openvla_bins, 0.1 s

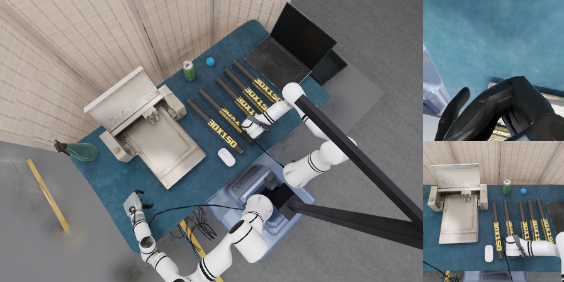R 186 -49 1260, -74 16 65, 55 -43 72, 47, tips -27 92 121, -37 131 138, -36 83 85, -46 84 66, -63 80 59. L -321 288 1119, 48 -5 88, -69 -63 34, 70, tips 8 83 128, 21 142 144, 23 80 81, 36 84 68, 53 80 60. Camera 1258, 0 -20 -98

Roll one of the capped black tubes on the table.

128 128 128 135 136 126 61 128 128 128 128 128 128 128 128 128 128 128 128 128 128 128 128 128 128 128 128 128 202 128 128 128 128 128 128 128 128 128 128 128 128 128 128 128
